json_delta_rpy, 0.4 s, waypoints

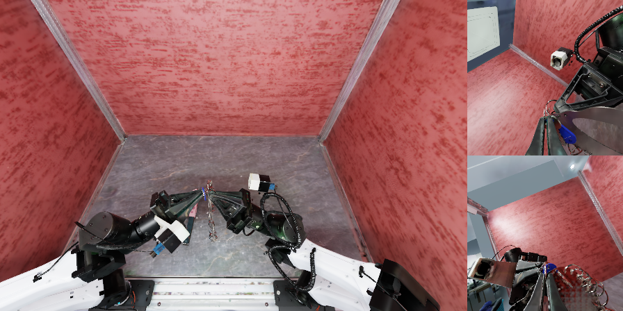R 167 -18 375, 23 83 51, 92 -2 -40, 2. L 163 23 386, 49 -84 23, -39 -45 -80, 2. Camera -53 -61 798, 64 -1 -77, 0 -100 1

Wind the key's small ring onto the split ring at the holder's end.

{"right": {"position": {"x": 1.3, "y": -0.1, "z": -2.9}, "rotation": {"roll": -0.4, "pitch": 0.9, "yaw": 0.5}, "grip": 0.00}, "left": {"position": {"x": -0.9, "y": -2.8, "z": 2.8}, "rotation": {"roll": 0.0, "pitch": -2.1, "yaw": -1.4}, "grip": 0.00}}
